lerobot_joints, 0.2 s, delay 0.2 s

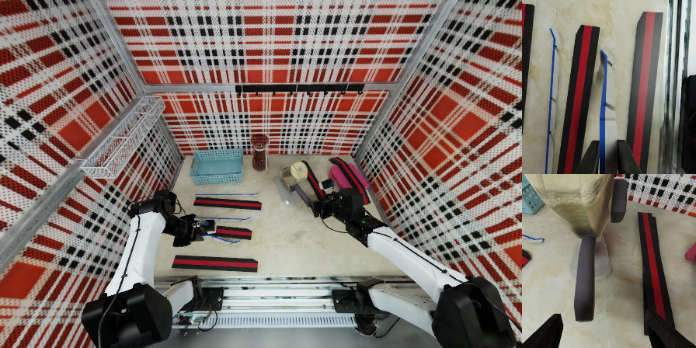R joints 17 69 37 -3 -6 -5, 346 -184 152, 75 33 -57, 40 -92 0, 76. L joints 17 70 58 -81 24 106, 184 291 151, 7 -40 -92, -100 -6 -5, 15. Camera -43 58 798, 64 1 -77, 1 -100 0
{"right_j1.pos": 16.7, "right_j2.pos": 69.2, "right_j3.pos": 37.3, "right_j4.pos": -3.1, "right_j5.pos": -5.9, "right_j6.pos": -4.7, "right_grip.pos": 87, "left_j1.pos": 17.4, "left_j2.pos": 70.0, "left_j3.pos": 57.6, "left_j4.pos": -80.5, "left_j5.pos": 23.9, "left_j6.pos": 105.7, "left_grip.pos": 17}

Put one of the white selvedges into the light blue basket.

{"right_j1.pos": 5.7, "right_j2.pos": 70.9, "right_j3.pos": 35.2, "right_j4.pos": -4.2, "right_j5.pos": -10.7, "right_j6.pos": -9.7, "right_grip.pos": 87, "left_j1.pos": 17.8, "left_j2.pos": 74.2, "left_j3.pos": 73.8, "left_j4.pos": -95.0, "left_j5.pos": 26.3, "left_j6.pos": 104.4, "left_grip.pos": 0}
